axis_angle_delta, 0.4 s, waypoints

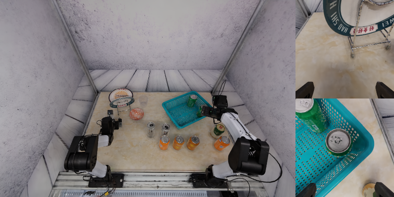R 389 -378 164, 57 -15 -81, -28 -96 -1, 82. L 384 325 81, 87 9 -48, 8 -100 -6, 88. Camera -125 53 898, 66 1 -75, 0 -100 -1

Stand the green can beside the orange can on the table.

right position: 17.2 4.9 0.8; rotation: -0.20 -0.27 0.94 6.7; gripper: 8.2
left rotation: 0.26 -0.91 0.33 0.1
